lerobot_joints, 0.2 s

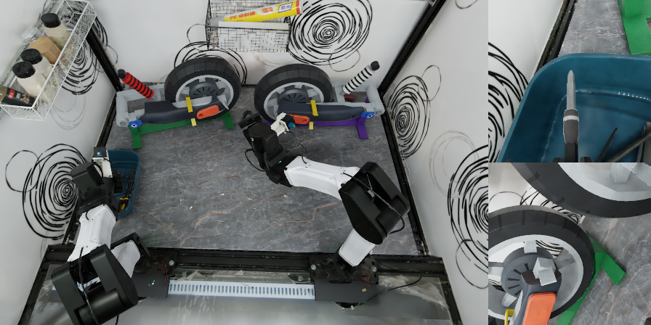R joints 44 98 56 20 28 79, 406 -24 186, 92 24 -32, -20 -44 -88, 88. L joints 31 54 17 1 2 22, 259 451 101, 72 38 -58, 26 -92 -28, 10. Camera -130 -11 886, 49 2 -87, 3 -100 0
{"right_j1.pos": 44.1, "right_j2.pos": 98.0, "right_j3.pos": 56.4, "right_j4.pos": 19.9, "right_j5.pos": 27.7, "right_j6.pos": 78.8, "right_grip.pos": 100, "left_j1.pos": 30.8, "left_j2.pos": 54.3, "left_j3.pos": 17.3, "left_j4.pos": 1.3, "left_j5.pos": 2.0, "left_j6.pos": 21.8, "left_grip.pos": 11}

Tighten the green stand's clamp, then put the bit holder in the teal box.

{"right_j1.pos": 40.7, "right_j2.pos": 89.2, "right_j3.pos": 52.9, "right_j4.pos": 9.9, "right_j5.pos": 22.8, "right_j6.pos": 70.6, "right_grip.pos": 100, "left_j1.pos": 37.8, "left_j2.pos": 55.7, "left_j3.pos": 20.7, "left_j4.pos": -3.1, "left_j5.pos": 14.6, "left_j6.pos": 19.8, "left_grip.pos": 0}
